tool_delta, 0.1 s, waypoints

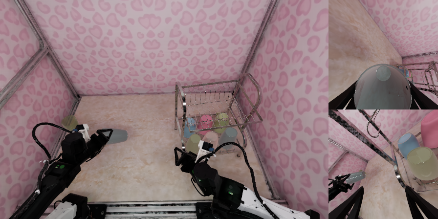R 71 681 328, -41 28 87, 71 69 11, 85. L -285 683 416, 37 43 82, 58 -80 15, 79. Camera 875, -2 76 64, 100 2 0

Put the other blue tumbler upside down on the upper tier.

R486444513512501532501 L490556504472503490460
